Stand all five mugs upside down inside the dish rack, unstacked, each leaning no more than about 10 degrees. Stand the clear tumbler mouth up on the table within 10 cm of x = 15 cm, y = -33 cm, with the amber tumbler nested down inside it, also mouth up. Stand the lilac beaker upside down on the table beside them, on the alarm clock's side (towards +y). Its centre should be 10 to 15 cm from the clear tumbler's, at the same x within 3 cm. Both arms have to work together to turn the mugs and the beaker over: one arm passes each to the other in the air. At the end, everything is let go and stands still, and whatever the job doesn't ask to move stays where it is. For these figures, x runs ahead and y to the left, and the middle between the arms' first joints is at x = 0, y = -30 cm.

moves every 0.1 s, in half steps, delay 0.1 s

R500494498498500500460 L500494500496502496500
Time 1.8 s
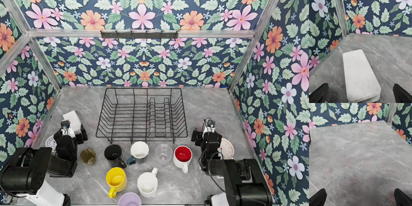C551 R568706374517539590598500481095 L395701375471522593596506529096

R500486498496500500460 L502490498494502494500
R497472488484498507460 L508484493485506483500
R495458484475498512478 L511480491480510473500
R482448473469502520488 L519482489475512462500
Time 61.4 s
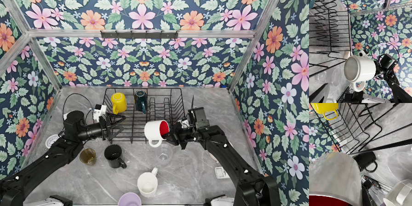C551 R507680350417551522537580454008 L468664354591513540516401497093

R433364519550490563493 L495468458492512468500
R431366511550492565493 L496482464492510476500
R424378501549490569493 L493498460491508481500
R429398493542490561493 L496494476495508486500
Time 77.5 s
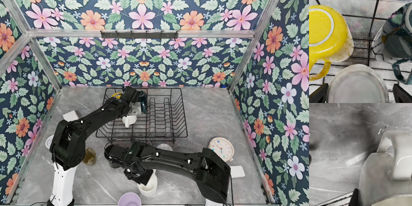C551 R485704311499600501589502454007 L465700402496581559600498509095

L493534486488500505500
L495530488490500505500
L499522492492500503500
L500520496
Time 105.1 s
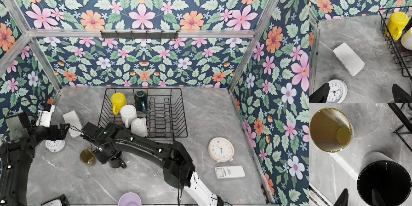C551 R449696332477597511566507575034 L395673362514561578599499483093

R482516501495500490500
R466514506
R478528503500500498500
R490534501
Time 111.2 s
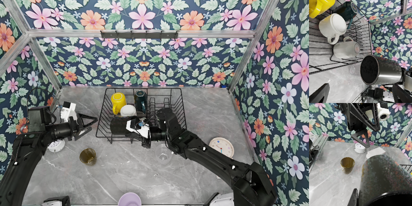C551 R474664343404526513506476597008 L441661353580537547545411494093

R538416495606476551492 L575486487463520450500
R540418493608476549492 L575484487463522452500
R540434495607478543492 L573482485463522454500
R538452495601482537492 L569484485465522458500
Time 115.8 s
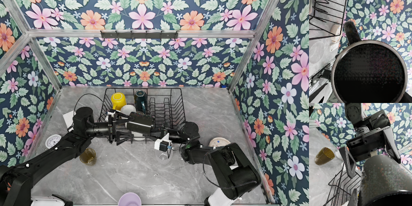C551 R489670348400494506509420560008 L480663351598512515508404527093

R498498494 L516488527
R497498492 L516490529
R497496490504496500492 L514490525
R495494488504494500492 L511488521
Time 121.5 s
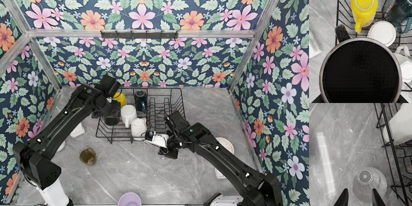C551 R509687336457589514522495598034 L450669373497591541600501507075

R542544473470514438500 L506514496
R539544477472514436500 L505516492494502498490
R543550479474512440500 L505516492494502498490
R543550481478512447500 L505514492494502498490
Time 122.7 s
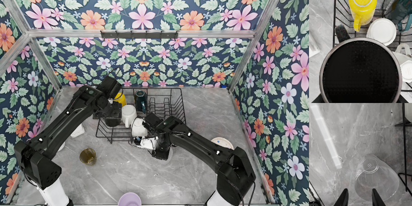C551 R507696335491600504523498597034 L450671372497592540600500506075

R537520481486506477500
R537518481486506477500
R539518481486506477500
R539518481486506477500
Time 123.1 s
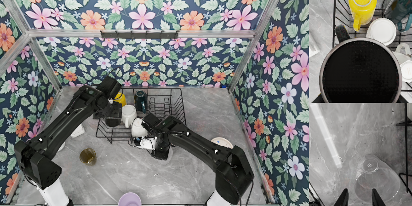C551 R507697335492600504523498597034 L450671372497592540600500506075

R535516482487504481500
R529510482489504485500
R523504486491502491500
R515502491496502494500
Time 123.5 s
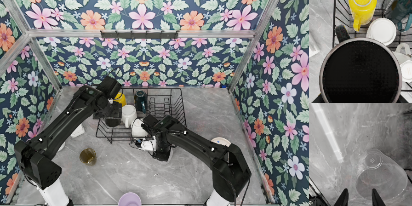C551 R511698333500600500524501597034 L450671372497592540600500506075

R508500495
hold
hold
hold
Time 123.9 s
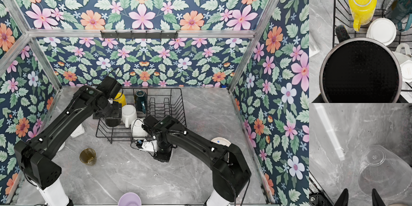C551 R511698332501600498525502597034 L450671372497592540600500506075

hold
R492506507502500504500 L509498517514500495490
R485510515506500506500 L517498537525498490490
R485524513506500506500 L512520527525498490490
R489536511504500504500 L503526512526498492490
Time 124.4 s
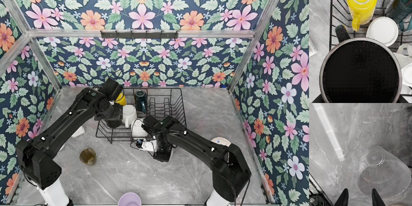C551 R510699333499600500525500597034 L451678374498592540600500506075

R494538506 L500510504524498492490
R498542502 L503512508524498494490
R500544498500500500500 L507516518524498492490
R502542494498500498500 L505530518520496495490
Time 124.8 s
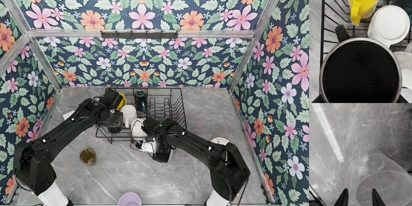C551 R510704333500600500525501597034 L450687371498591542600499506075

R502534496 L505532516518496495490
R502526498498500498500 L505514518518496495490
R502518498 L507506518518496495490
R500514498 L505498518516496495490
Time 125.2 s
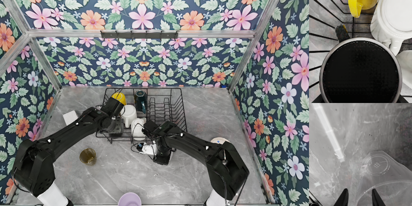C551 R511707333501600498525501597034 L449697370498591542600500505075

R502512498 L505498516514496495490
R502512498 L503498512512496497490
R502512498 L503492512512496497490
R502512498 L501494510510496497490
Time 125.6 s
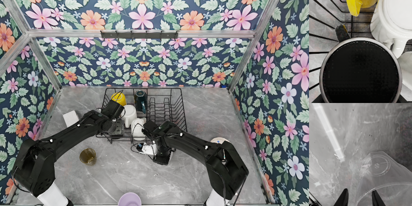C551 R511708333501600498525501597034 L450700371498590544600499505075

R502510498 L498498506508496499490
R500506500 L496502500
L494506496502496502490
L493506492
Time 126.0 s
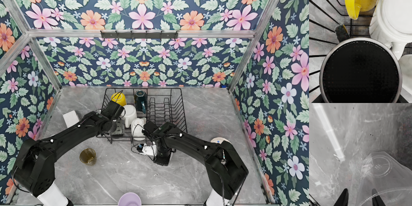C551 R511709333501600498525502597034 L450700372499589546600498506075

L493508490
R500500500500500500466 L493506490498498502522
R500500498500500500466 L493506490498498502522
R500500498500500500487 L493506490496498502520
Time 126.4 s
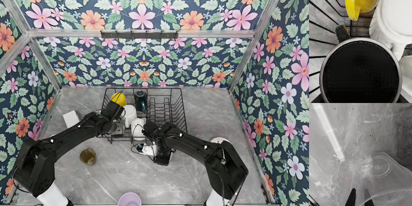C551 R511709333501600498525502597006 L450700372499588547600498506095

R500500500500500500494 L493506490
R500500500500500500494 L493504490
R500500500500500500494 L493504490
L495502492
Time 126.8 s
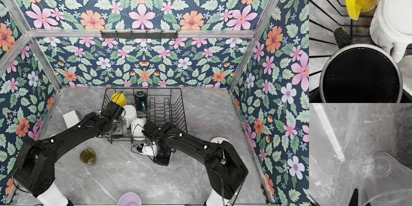C551 R511709332501600498525502597006 L450701372498589546600499506095

L496500494
L498500496
hold
hold
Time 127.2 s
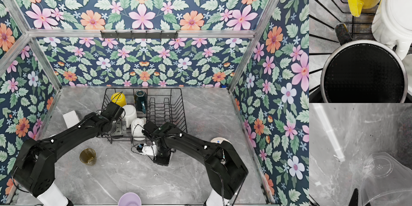C551 R511709332501600498525502597006 L449701371498589545600499507095

hold
hold
R509490491496500496494 L495494486496500504500
R519480481491500493494 L488490473490500507500
R511458481494504494494 L487466461486508507500
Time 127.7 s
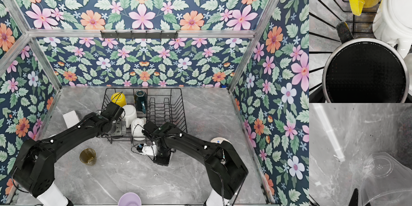C551 R511709332501600498525502597006 L448701369496590543600501507095

R501436482496508496494 L491440459484514505500
R470432476504510502494 L481426457486520501500
R446440466509510507494 L471426452484526497500
R451458461506508506494 L471452452484526499500
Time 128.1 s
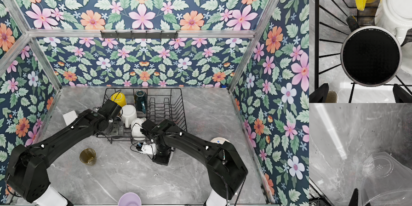C551 R508703329503600497528502596006 L446691363497592540600502501095

R453470453504508506494 L459468455482524499500
R450476449504508506494 L455480455484524499500
R442480438504504506494 L447480454486526497500
R442482438502502506494 L438492448486526497500
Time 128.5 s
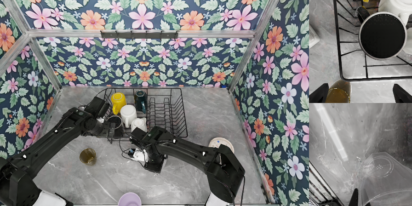C551 R501702320503600497528502596006 L437685357500594535600502494095

R442486442502502506494 L434510444484530497500
R451488455502502506494 L445522452484528499500
R458490465502500504494 L449534455484528499460
R464490474500500504494 L453540459486526499460
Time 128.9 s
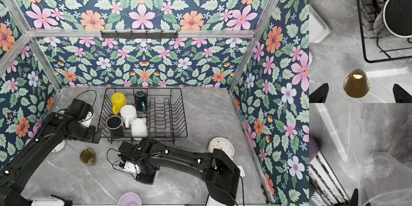C551 R495703310504600498526501597006 L425685350503595531599502486075

R464488478500498506494 L451544459486522497460
R473488486 L470532474490520497479
R479486491502500506494 L483530483492518497489
R484484497502500506494 L489532487494514494500
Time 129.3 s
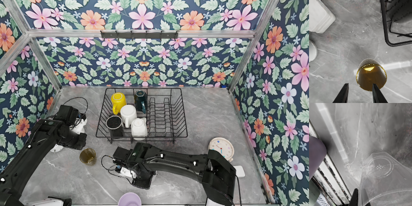C551 R492703308504600498525501597006 L417690344503597526598503480035

R484484499502500506494 L485536487492510495500
R484484499500500506494 L487530493496508494500
R484484499500500506494 L496520502498508494500
R488488499 L500518502498508494500
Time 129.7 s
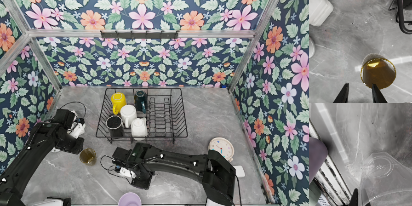C551 R491702308502600499525501597006 L414695341502598521598502479035

R496494498 L502518502498508494500
L502522500496506494500
L502524498496506494500
L500522500496504494500
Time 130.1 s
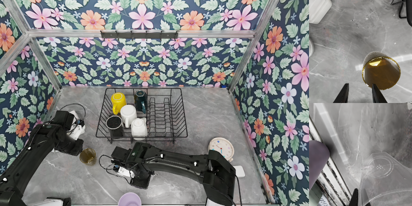C551 R490701308501600499525501597006 L413697340502598519597502478035

L502520500496504494500
L504514504498504494500
L506512506498504494500
L506510506498504494500
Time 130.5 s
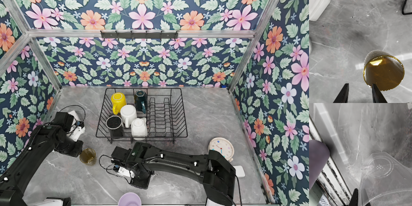C551 R490701308502600499525501597006 L412698340502598519597502478035

L506510506498504494500
L506510506498504494500
L506510506498504494500
L504510504498504494500
L504508502
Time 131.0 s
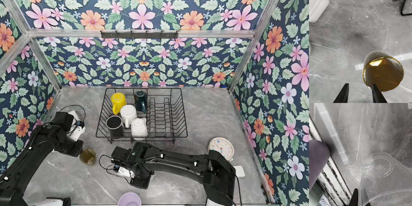C551 R490701308502600499525501597006 L413698340504598518597500477035

L502504500
hold
hold
hold
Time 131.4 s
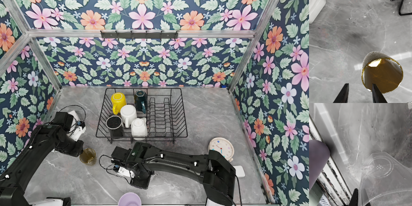C551 R490701308502600499525501597006 L413699340506598518597499476035

hold
R492506503502500504494 L501504508504498500500
R484512505503498508494 L501508518508498499500
R486524505502500506494 L503520518508498499500
R492536503 L503530516506498500500
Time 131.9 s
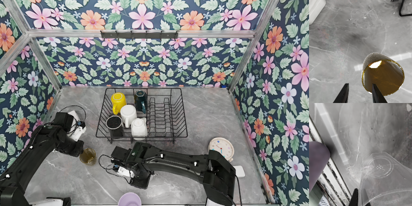C551 R489701309499600499525501597006 L413701341506598520597499476035

R500536500 L503524512
R504534498 L505522508
R504528498500500498494 L505516508504498500500
R508526497 L504518504
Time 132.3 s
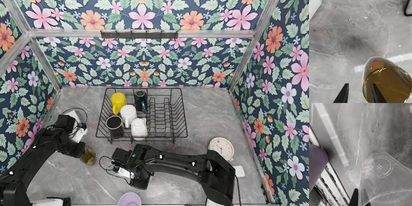C551 R489705308499600499525501597006 L413706341506598520597499475035

R508524497500500496494 L504516502500498500500
R508522497 L504514500
R506518498 L504514498498498500500
R506518498 L504514496
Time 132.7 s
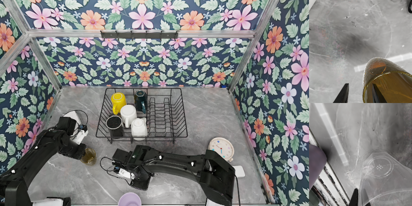C551 R489706308500600499525501597006 L413708341506598519597499475035

R506516498 L504508498
R506516498 L504506498498498500500
R506514498 L504502500
R506514498500500496528 L504500502500498500466
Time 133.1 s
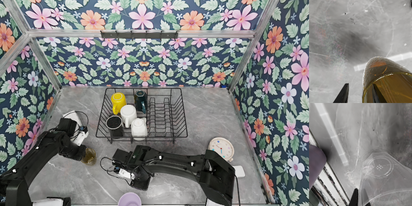C551 R490707308500600499525501597006 L413710340506598517597499475035

R504512498500500498528 L504498502500498500466
R502508498500500498520 L504498502500498500488
R502506498
hold
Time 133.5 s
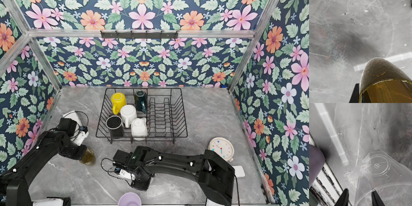C551 R490708308501600499525501597033 L413710340506598518597499476005

hold
hold
hold
hold
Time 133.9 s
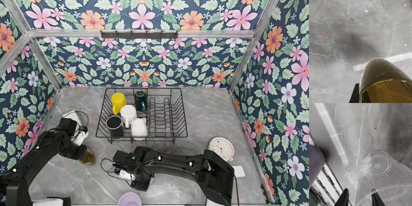C551 R490708308501600499525501597033 L413710340505598518597499476005

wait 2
R512490495498500496500
R519480491495500492500
R513454491492502499500 L501492486494500500496
R500430496491506509500 L502484472488500501496
R493416509488514525500 L506456468486494501496
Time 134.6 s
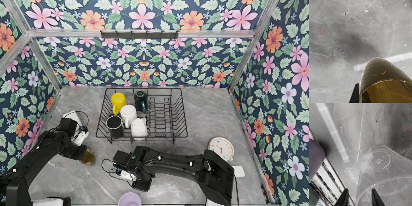C551 R491706307504600496525503597033 L413710339505599516597499476005

R499414516484520535500 L508426471488490501496
R516422523482524537500 L523408482496488502496
R519432521482524535500 L535406482500486504496
R521452511482518529500 L536422475500486504496
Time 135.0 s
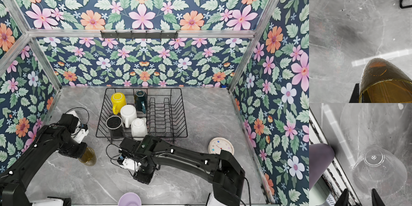C551 R492695311486599491537514592033 L418699338505599513598497478005

R520462507482516527500 L538430469498486504496
R519462509484516527500 L542434471500488506496
R517458513484516531500 L550430471500490506496
R517454513486516533500 L552428474502490506496
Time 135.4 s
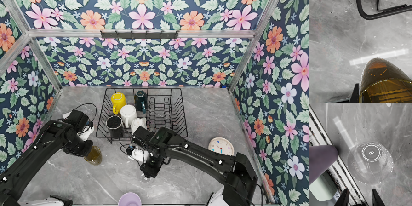C551 R497691314476596485546525585033 L428690334505599513598498479005

R517454513486516533500 L549430477502488506496
R513454511486514533500 L547434479502488506496
R504462506490508527500 L525456484500488506496
R506464506492508527540 L529460488502488504496
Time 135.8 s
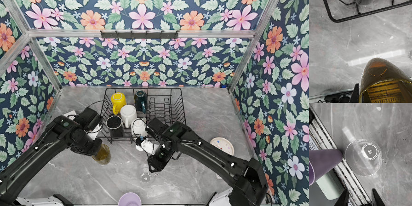C551 R500687318463591482553537577033 L440680332505599514598498478005

R509462507490508527540 L540460491504490504496
R513456511490512531540 L560452496508492501496
R509460509494510526522 L546460499510492499496
R508460505492508529512 L544474495508490499496
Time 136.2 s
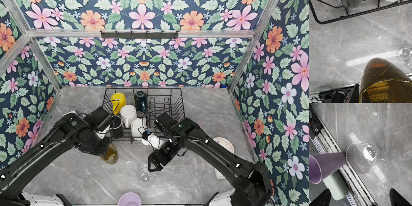C551 R503684320453586481556545570093 L450675330506599516598497479005

R510458505492510529500 L549486491506492502496
R515456511490512531500 L568490491508494499496
R511460507494508526500 L552490496508494499496
R508458503494508528500 L550492497508492499496
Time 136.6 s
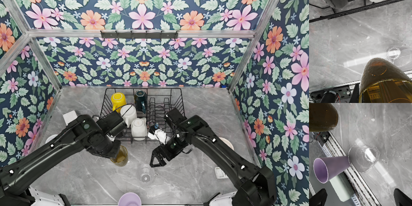C551 R506680323444581482557554562094 L460676326505599515598498478005

R510458505492510529500 L558494494508494499496
R515454509490514533500 L573500489508496499496
R511458507494510526500 L556500494508496499496
R513454507492510531500 L554500496508496499496
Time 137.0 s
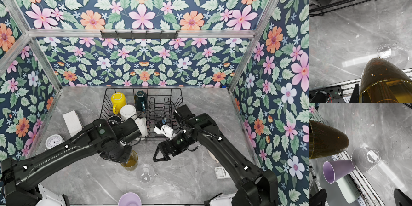C551 R509677327435574483558562553094 L470678323504599515597499477005

R515448511492514535500 L558498496508496499496
R515450511492514533500 L554496498510498497496
R517444515492518537500 L552498494508500497496
R519440517491520541500 L544496499508500499496
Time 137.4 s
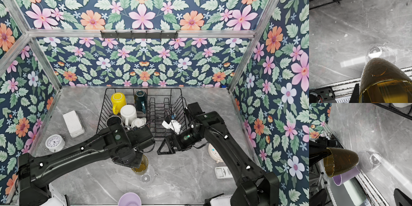C551 R512673330426566487556571543094 L479681320504599515597500476005

R524432522489526545500 L530490506508500499496
R526430526487528547500 L517488509508500499496
R524428526485528547500 L499486512508498499496
R524428526483528547500 L497484512508498499496
